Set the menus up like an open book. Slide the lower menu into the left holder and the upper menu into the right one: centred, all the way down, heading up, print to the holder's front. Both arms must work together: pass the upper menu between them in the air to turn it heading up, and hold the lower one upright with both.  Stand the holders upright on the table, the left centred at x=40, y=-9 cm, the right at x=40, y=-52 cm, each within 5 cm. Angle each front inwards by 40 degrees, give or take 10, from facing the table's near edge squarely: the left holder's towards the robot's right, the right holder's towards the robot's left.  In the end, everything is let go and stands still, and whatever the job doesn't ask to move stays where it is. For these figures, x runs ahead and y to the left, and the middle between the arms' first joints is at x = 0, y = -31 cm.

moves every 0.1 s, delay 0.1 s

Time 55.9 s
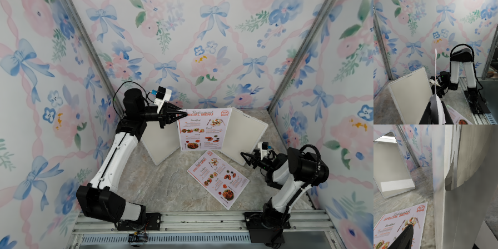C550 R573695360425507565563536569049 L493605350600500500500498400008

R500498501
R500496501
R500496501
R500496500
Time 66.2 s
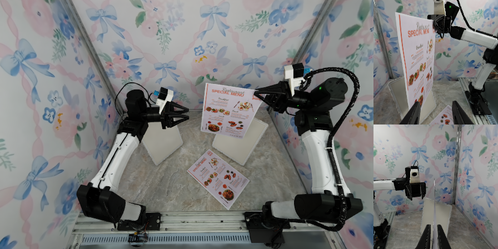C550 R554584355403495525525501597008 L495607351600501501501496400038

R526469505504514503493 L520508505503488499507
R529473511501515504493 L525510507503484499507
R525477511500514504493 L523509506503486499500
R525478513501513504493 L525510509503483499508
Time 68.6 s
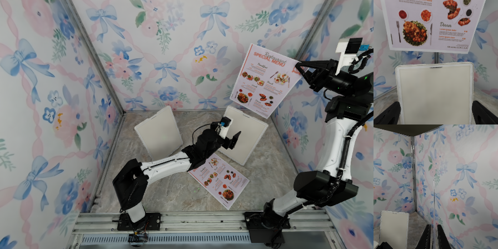C550 R588567370422486562563496578008 L546640360571506571571500429086

R510503510500503502493 L505491504504495497500
R510504510500503502493 L505491503503495497506
R511504510500503502493 L506491504503495497506
R511504511499502502493 L507491503503495497500
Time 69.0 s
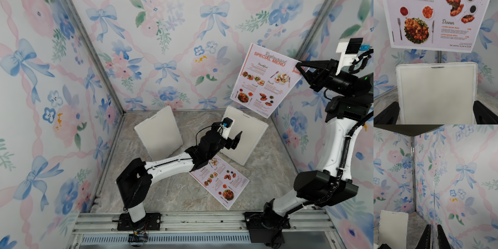C550 R589567370422486562563495578008 L547641361567506574574500432090

R510503510499502502493 L505493502503497497500
R510503509499502502493 L503493501503498498500
R508502507500503502493 L501491502503498497500
R507501506 L501491501503498498500
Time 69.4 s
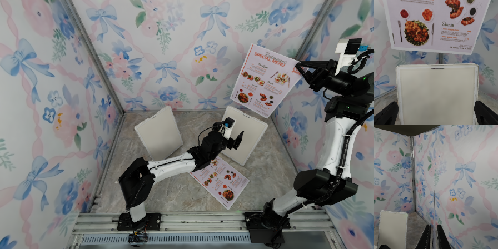C550 R589568371423486562563496578008 L548641361566505575575500434092

R507501506 L502491501503498498500
R506502505 L502492501503499498500
R504502505 L502493501502499498500
R502502503 L501495500
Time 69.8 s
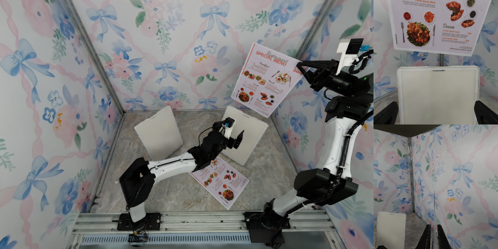C550 R591568372424485563564497577008 L549640362565503576576500435092

L501497500
hold
hold
hold
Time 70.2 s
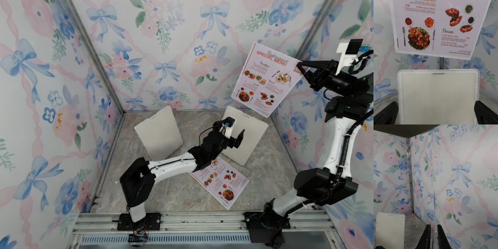C550 R591568373425485564565497576008 L549639362565502576576500435092

hold
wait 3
R499501499
R499503498
R498506497
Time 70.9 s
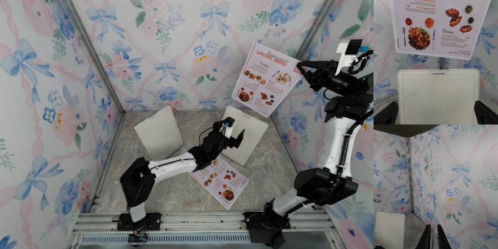C550 R592569373425485564565497576008 L549639362565502576576500435092

R496507493
R494504488502499498493
R491500484504499497493
R490496483505499497493
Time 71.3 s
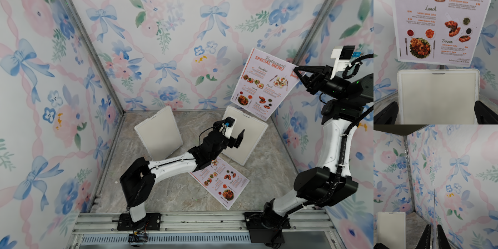C550 R593574375425486565565502576008 L549639362565502576576500435092

R490496483505499497493
R490495484504499497493
R490494485503499498493
R489493484503499498493
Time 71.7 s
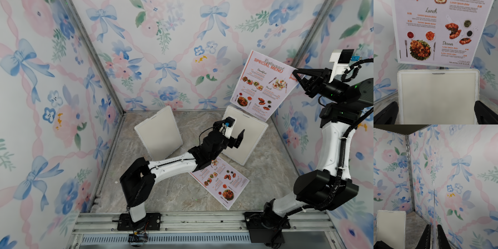C550 R591576373425485564565500576008 L549639362565502576576500435092

R489493484503499498493
R489493484503500498493
R489493484503500498493
R491493486
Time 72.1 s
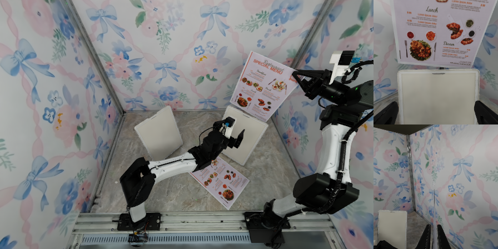C550 R590575370425485564565499576008 L549639362565502576576500435092

R492494489
R494495492
R495496494
R495496495
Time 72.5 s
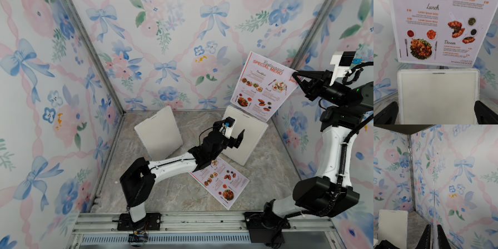C550 R589575369425485564565498576008 L549639362565502576576500435092

R495495494
R495495494
R495495494
R496496495
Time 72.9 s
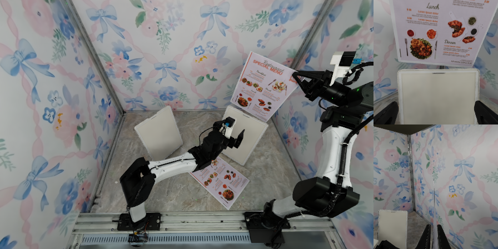C550 R589574368425485564565498576008 L549639362565502576576500435092

R497498498
hold
hold
hold
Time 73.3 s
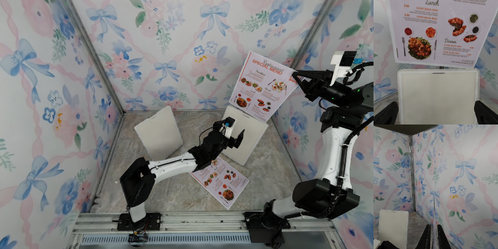C550 R587574367425485564565497576008 L549639362565502576576500435092

hold
R501501501
R501502501
R505503505498500502493
R509505509496499503493
R517506516493499506493
R524507524490499508493
R527507527488498509493
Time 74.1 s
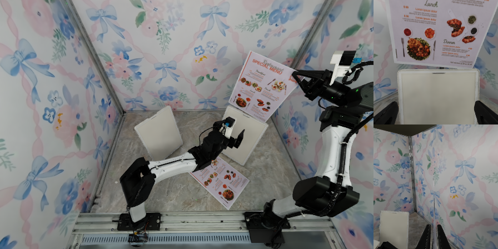C550 R588574368424484564565499576008 L549639362565502576576500435092

R528504524489498509493
R525504521489496508493
R521504517490496507493
R515504512491496505493
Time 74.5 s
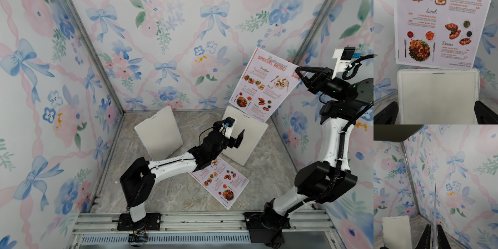C550 R598577379426484565563516576008 L549639362565502576576500435092

R512505509492496504493
R510504506494496503493
R510505506494496502493
R511507507494497502493
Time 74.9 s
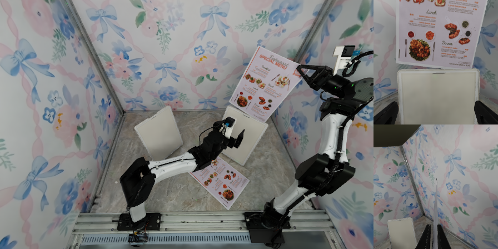C550 R601578383425484564559525577008 L549639362565502576576500435092

R510506506495497501493
R508505504496498501493
R508505504496498500493
R509506504495498501493
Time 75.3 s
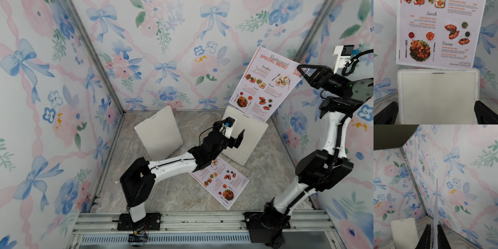C550 R602579386424484563557529577008 L549639362565502576576500435092

R509507505496498500493
R509508504496499500493
R507507503496499500493
R506505501
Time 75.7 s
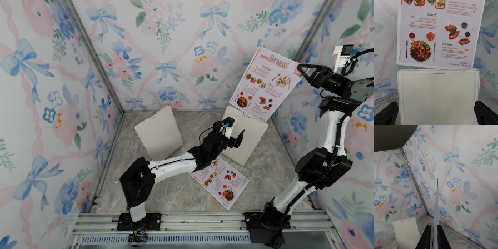C550 R603579387423484562556531577008 L549639362565502576576500435092

R506505500
R506505500
R506506501
R505505501
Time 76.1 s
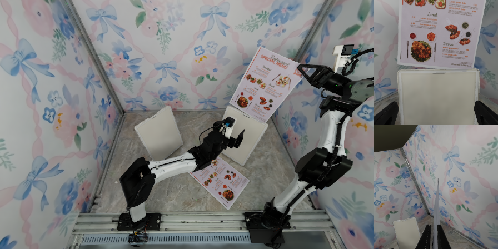C550 R604579387423484562555532577008 L549639362565502576576500435092

R503504501
hold
hold
hold
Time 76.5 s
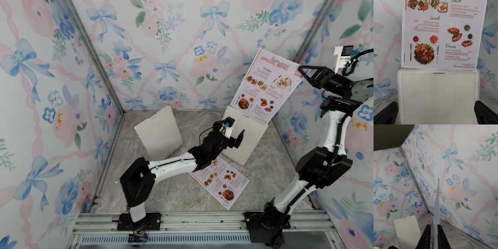C550 R605581387423486562555533577008 L549639362565502576576500435092

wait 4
R500501499
R500502498
R499506498
R498510497
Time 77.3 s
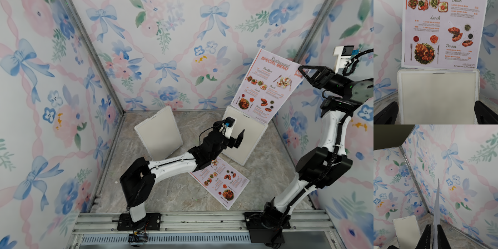C550 R605580387423486562555532577008 L549639362565502576576500435092

R495513498499501500493
R491510495499501498493
R485505495499501496493
R481505498499501494493
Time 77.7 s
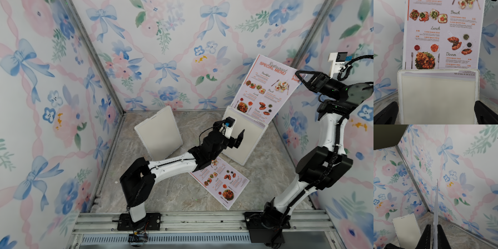C550 R606587389423487563555537575008 L549639362565502576576500435092

R481511503497501494493
R480518507494500495493
R482526505495501496493
R483529499496501496493
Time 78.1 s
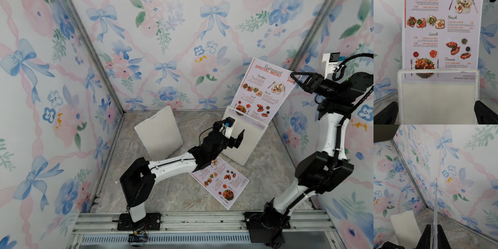C550 R602590390423493564557538573008 L549639362565502576576500435092

R486522496499501497493
R487518492501501497493
R487515490503501497493
R486513489503500497493
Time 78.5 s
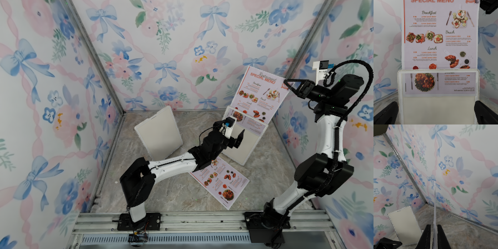C550 R601600390424497565558542570008 L549639362565502576576500435092

R486508489505499496493
R486503489507499496493
R487501490507499496493
R487499490506499496493
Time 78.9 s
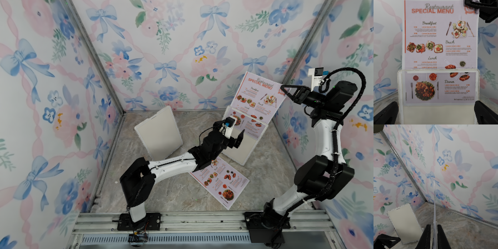C550 R599606389425498566559543569008 L549639362565502576576500435092

R488497490506499496493
R487499490505499497493
R487501490505499497493
R488498491505499497493
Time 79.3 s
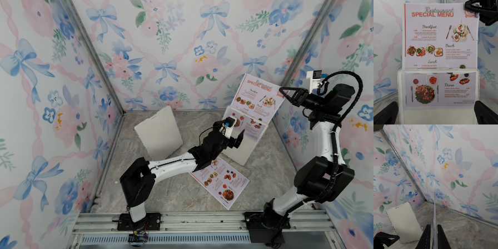C550 R599608388425498566559542569008 L549639362565502576576500435092

R489495492505499497493
R490493492505499497493
R490493492505499497493
R490493493505499497493
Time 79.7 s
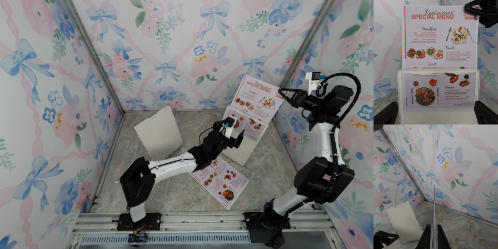C550 R598609388425498566559542569008 L549639362565502576576500435092

R491493494505499497493
R495495496503500498493
hold
R501502501
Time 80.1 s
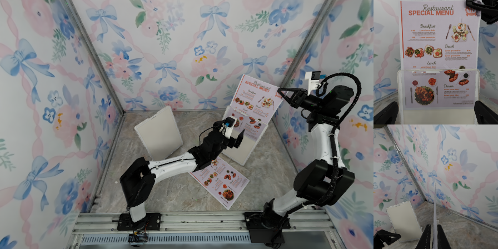C550 R595606386424497565559537571008 L549639362565502576576500435092

R501503502
R501503502
R501502501
R501502501
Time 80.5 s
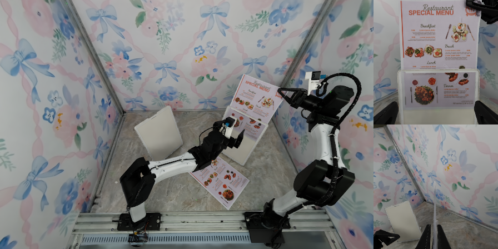C550 R596606386424497565560537571008 L549639362565502576576500435092

R500502501
hold
hold
hold
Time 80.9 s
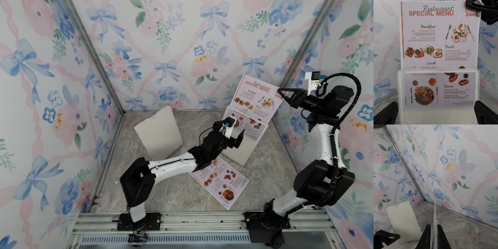C550 R596607386424497565560538571008 L549639362565502576576500435092

hold
hold
R498507499
R497513497
R493525494
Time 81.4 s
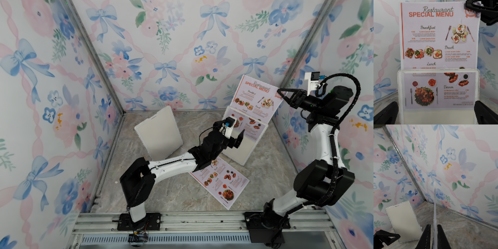C550 R596608386424498565559539570008 L549639362565502576576500435092

R489529489503499498493
R489522488505499497493
R489520487507499496493
R489522486507500495493
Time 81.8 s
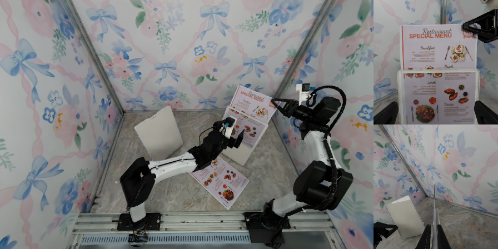C550 R593620384424499565558544568008 L549639362565502576576500435092

R489523486507500496493
R489522487507500496493
R491518489507500496493
R492515490507500496493
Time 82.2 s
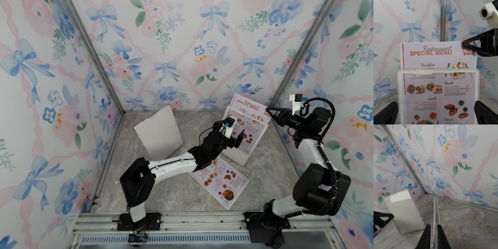C550 R590631381424499565558544569008 L549639362565502576576500435092

R494510491507500496493
R494510492505499497493
R495509494504499498493
R496507494503499499493
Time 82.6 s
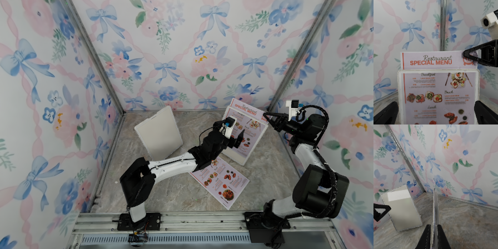C550 R588637378424499565559540570008 L549639362565502576576500435092

R496505494503499499493
R496504495
R497501496
R497501496
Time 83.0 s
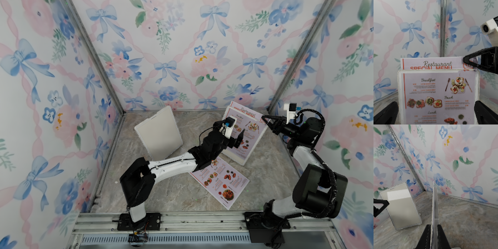C550 R587641377424498565559539570008 L549639362565502576576500435092

R497501496
R497501496
R498499496
R498499497
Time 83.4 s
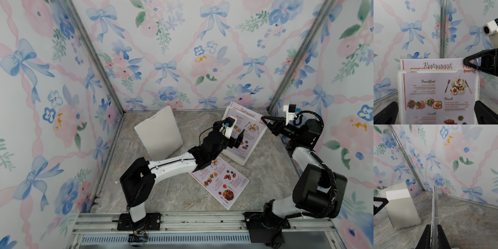C550 R587641377424498565560537571008 L549639362565502576576500435092

R497499497
R497499497
R497499497
R498500497
R498500497
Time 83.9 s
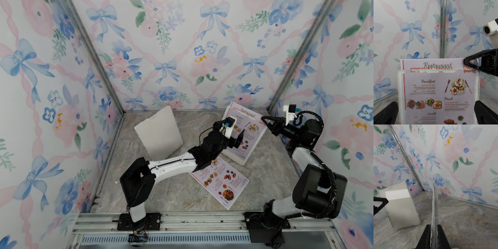C550 R587641377424498565560537571008 L549639362565502576576500435092

R498500498
R499500499
R499500499
hold
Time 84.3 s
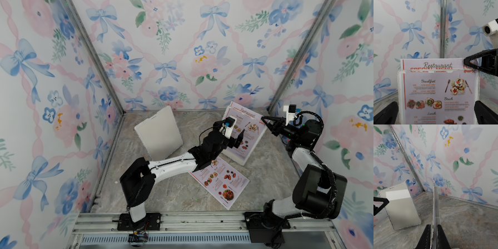C550 R587641376424497565560537571008 L549639362565502576576500435092

R499500499500500500540
R499500499500500500540
R500501500499500500530
R502501501
